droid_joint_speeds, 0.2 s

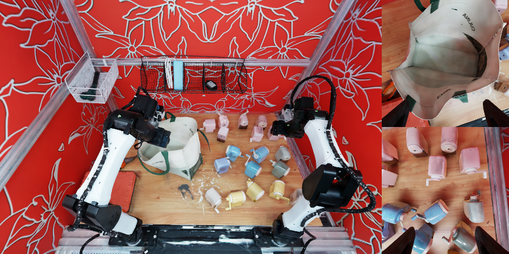R joints -11 98 98 -64 -5 -3, 401 -365 223, 44 2 -90, -10 -99 -7, 75. L joints -16 84 104 -82 1 2, 301 204 306, 43 -16 -89, -33 -95 1, 91. Camera -135 67 880, 65 0 -76, 0 -100 0

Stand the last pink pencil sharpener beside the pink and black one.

[0.10, -0.32, -0.13, -0.06, 0.04, 0.03, 0.17, 0.00, 0.00, 0.00, 0.00, 0.00, 0.00, 0.00]
